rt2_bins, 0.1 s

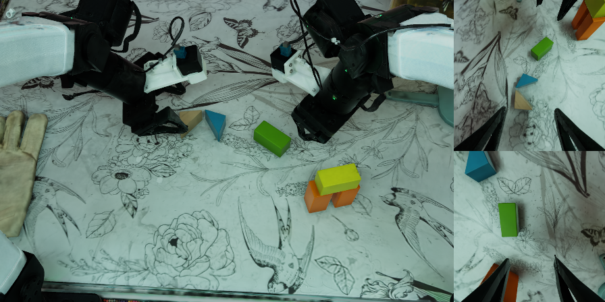R 311 -109 79, 20 16 -97, 78 -63 6, 64. L 319 116 90, 14 -64 -75, -99 -15 -6, 73. Camera -133 16 689, 53 3 -85, 5 -100 0

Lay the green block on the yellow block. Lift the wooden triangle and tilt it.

0 124 134 122 128 130 131 83 133 134 121 128 132 132 58
